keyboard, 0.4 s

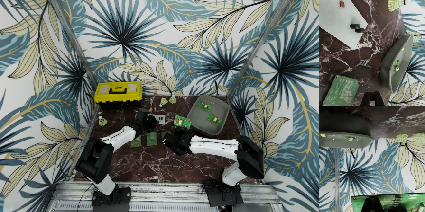R 164 714 401, 32 40 86, -94 3 34, 7. L -5 753 469, 58 62 53, 48 -79 39, 7. Camera 887, 1 78 63, 100 -1 0

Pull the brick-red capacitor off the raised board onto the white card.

R> a12 f1 w4 k6 q2 j12 x7 L> a27 f46 w68 k2 e1 j19 x7
